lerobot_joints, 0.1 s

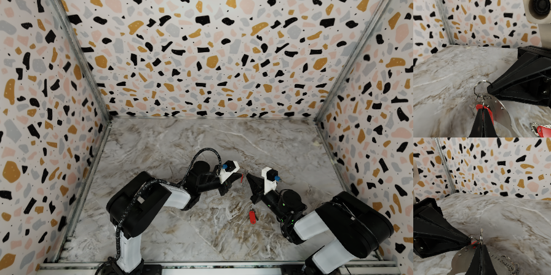R joints 29 94 10 81 -7 10, 309 -111 132, 81 58 -4, 57 -80 -17, 2. L joints -41 109 45 51 30 10, 316 -71 129, 33 -93 -18, -95 -32 -6, 2. Camera -115 75 875, 64 -2 -77, -1 -100 2
{"right_j1.pos": 28.7, "right_j2.pos": 93.8, "right_j3.pos": 9.9, "right_j4.pos": 81.5, "right_j5.pos": -6.5, "right_j6.pos": 10.1, "right_grip.pos": 2, "left_j1.pos": -40.8, "left_j2.pos": 108.6, "left_j3.pos": 45.4, "left_j4.pos": 51.1, "left_j5.pos": 30.0, "left_j6.pos": 9.7, "left_grip.pos": 2}

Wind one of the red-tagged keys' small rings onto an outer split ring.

{"right_j1.pos": 28.7, "right_j2.pos": 93.8, "right_j3.pos": 9.9, "right_j4.pos": 81.5, "right_j5.pos": -6.5, "right_j6.pos": 10.1, "right_grip.pos": 1, "left_j1.pos": -40.4, "left_j2.pos": 108.8, "left_j3.pos": 45.4, "left_j4.pos": 51.4, "left_j5.pos": 30.9, "left_j6.pos": 9.4, "left_grip.pos": 0}
